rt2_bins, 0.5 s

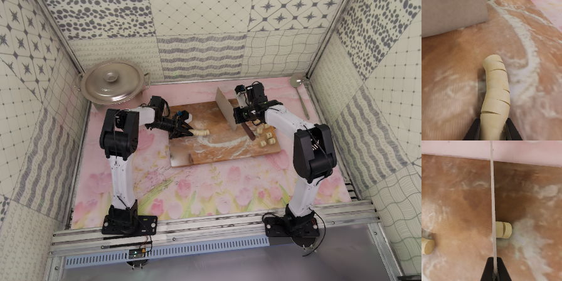R 443 -104 105, 47 39 -79, 42 -89 -18, 3. L 398 97 35, 0 -88 -48, -100 0 0, 23. Camera -185 20 944, 51 -1 -86, 1 -100 2

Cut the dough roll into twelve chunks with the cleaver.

0 124 136 146 104 107 113 255 128 128 128 128 128 128 192
